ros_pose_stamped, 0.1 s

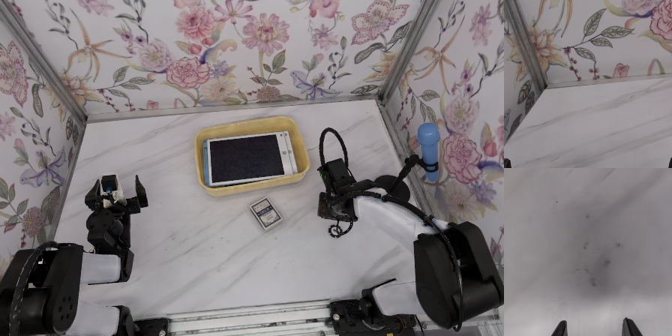R 274 -263 45, 32 -11 -94, -26 -96 3, 31. L 365 329 148, 98 17 -4, 16 -97 -18, 94. Camera -84 -14 847, 55 -3 -84, -8 -100 -2
right_pose: {position: {x: 0.2737, y: -0.2629, z: 0.0454}, orientation: {x: 0.977, y: -0.128, z: 0.167, w: 0.036}}
right_gripper: {position: 0.0309}
left_pose: {position: {x: 0.3653, y: 0.3289, z: 0.1484}, orientation: {x: -0.722, y: 0.001, z: -0.681, w: 0.121}}
left_gripper: {position: 0.0940}

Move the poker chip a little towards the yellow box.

right_pose: {position: {x: 0.2591, y: -0.2625, z: 0.0463}, orientation: {x: 0.984, y: -0.128, z: 0.123, w: 0.028}}
right_gripper: {position: 0.0643}
left_pose: {position: {x: 0.3653, y: 0.3289, z: 0.1485}, orientation: {x: -0.722, y: 0.001, z: -0.681, w: 0.121}}
